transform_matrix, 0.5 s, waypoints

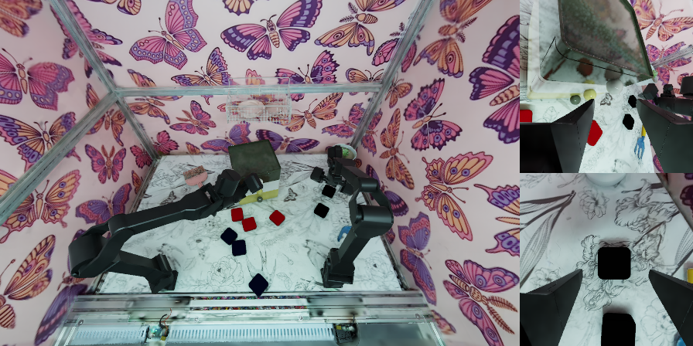R 375 -380 79, 31 -23 -92, -55 -84 2, 77. L 287 -13 206, 67 -52 -53, 0 -71 70, 50. Camera -133 -50 799, 63 0 -77, -1 -100 -1
right matrix: 0.776 -0.548 0.313 0.375 -0.499 -0.836 -0.228 -0.380 0.386 0.020 -0.922 0.079; gripper: 0.077
left matrix: 0.739 0.001 0.673 0.287 0.472 -0.714 -0.517 -0.013 0.480 0.700 -0.528 0.206; gripper: 0.050

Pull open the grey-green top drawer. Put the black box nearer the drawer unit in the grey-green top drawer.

right matrix: 0.774 -0.550 0.312 0.375 -0.502 -0.835 -0.226 -0.384 0.385 0.018 -0.923 0.018
left matrix: 0.735 0.007 0.678 0.324 0.483 -0.706 -0.518 -0.041 0.475 0.708 -0.522 0.180; gripper: 0.040
